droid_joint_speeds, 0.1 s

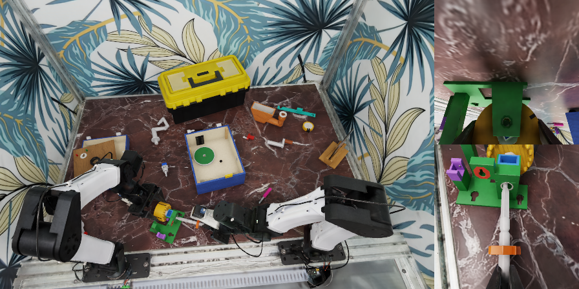R joints 74 84 25 15 3 2, 100 24 39, 23 68 -70, 95 -32 -1, 10. L joints -13 84 41 -53 31 -79, 161 178 47, -23 -48 -84, 92 -39 -3, 60. Camera -139 -7 882, 55 -3 -84, -8 -100 -1

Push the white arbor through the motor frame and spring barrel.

[0.00, 0.00, 0.00, 0.00, 0.00, 0.00, 1.00, 0.00, 0.00, 0.01, -0.01, 0.00, 0.00, 0.80]
